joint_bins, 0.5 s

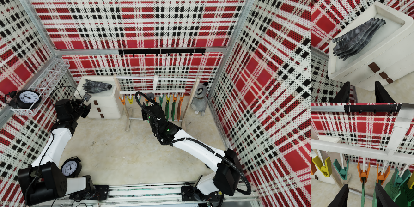R joints 50 84 70 2 32 5, 367 -18 339, 94 28 -17, 29 -96 0, 41. L joints 15 74 58 -3 15 42, 422 367 278, 94 -2 -33, -22 -79 -57, 36. Camera -122 -62 885, 67 1 -75, 1 -100 0

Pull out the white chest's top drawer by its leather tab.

128 128 128 128 128 128 119 124 134 79 194 122 57 101
